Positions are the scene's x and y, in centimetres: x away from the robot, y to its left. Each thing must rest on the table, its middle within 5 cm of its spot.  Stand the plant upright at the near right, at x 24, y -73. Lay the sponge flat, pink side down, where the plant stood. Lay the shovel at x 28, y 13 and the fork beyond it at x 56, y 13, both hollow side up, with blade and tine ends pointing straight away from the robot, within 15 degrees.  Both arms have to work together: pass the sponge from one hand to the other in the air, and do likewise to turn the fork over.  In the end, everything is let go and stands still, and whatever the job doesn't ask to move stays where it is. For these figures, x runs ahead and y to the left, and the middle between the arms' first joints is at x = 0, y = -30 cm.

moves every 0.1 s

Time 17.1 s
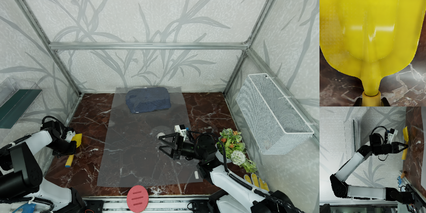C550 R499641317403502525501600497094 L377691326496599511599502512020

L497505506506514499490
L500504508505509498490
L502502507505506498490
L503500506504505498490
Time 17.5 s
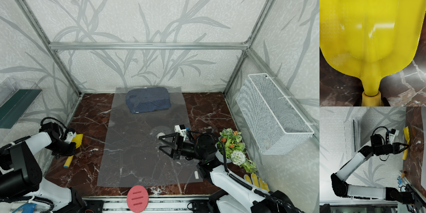C550 R499641317403502525501600497094 L376693326497599513600503503020

L505499502502504497524
L506498499501504496524
L510490497500506496520
L513483495500509496500
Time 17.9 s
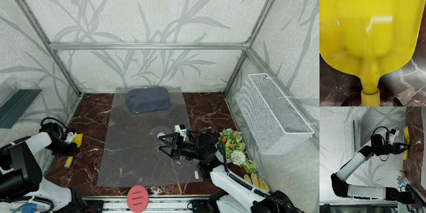C550 R499641317403502525501600497094 L376693325498599512600502501042

L525472494500518498540
L535461496502527499540
L551457496503542500536
L562461492502552500515
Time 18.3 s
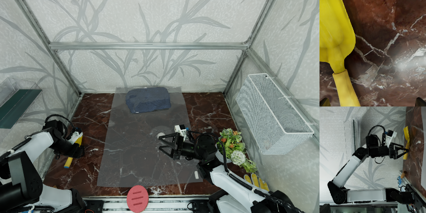C550 R499641317403502525501600497094 L384687323499599511598503481087

L570468485500559501508
L574474480498562501500
L574479474498564501500
L571483469497564502500
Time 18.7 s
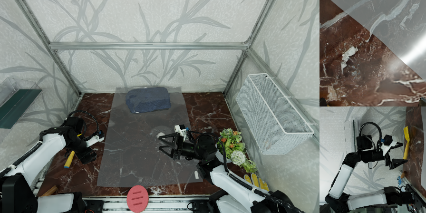C550 R499641317403502525501600497094 L408678321503599510568506427094

L568485465497564502500
L567486463498564503500
L565487461498564503500
L564487461499564502500
